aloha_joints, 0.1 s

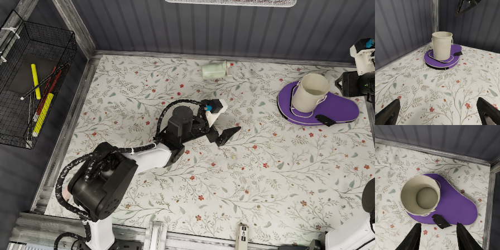R joints -19 108 101 -48 -16 -21, 477 -415 217, 61 9 -78, 13 -99 -1, 46. L joints -35 115 60 44 27 6, 401 -68 146, 45 -87 -19, -89 -46 -1, 94. Camera 5 3 873, 45 7 -89, 3 -100 -7
[-0.604, 2.013, 1.050, 0.760, 0.475, 0.107, 1.00, -0.333, 1.883, 1.760, -0.833, -0.286, -0.369, 0.49]

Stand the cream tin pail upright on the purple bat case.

done
